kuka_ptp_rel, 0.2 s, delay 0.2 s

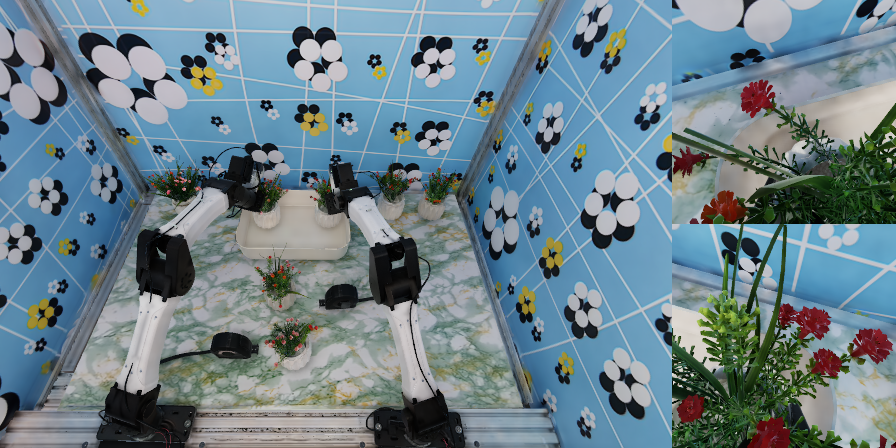R joints 19 146 132 -34 3 -1, 622 -112 83, 64 15 -75, 29 -95 6, 13. L joints -14 146 134 -42 -3 1, 616 155 78, 58 -9 -81, -23 -97 -5, 15. Camera -101 -96 873, 62 -1 -78, 2 -100 3

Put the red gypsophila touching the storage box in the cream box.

R: PTP_REL {A1 0.05, A2 -0.10, A3 -0.16, A4 0.00, A5 0.03, A6 0.03}
R: GRIP(0.0)
L: GRIP(0.0)
